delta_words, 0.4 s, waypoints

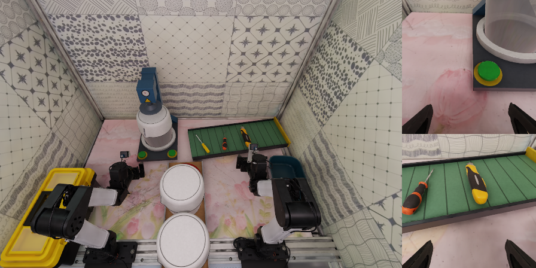R 254 816 513, 2 46 89, 100 0 -2, 89. L -340 833 473, -8 49 87, 100 0 9, 92. Camera 889, 1 77 63, 100 -1 0

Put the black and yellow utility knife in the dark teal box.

R right 8 up 27 away 62 tipnear 16 ccw 3 tipright 3 close 21
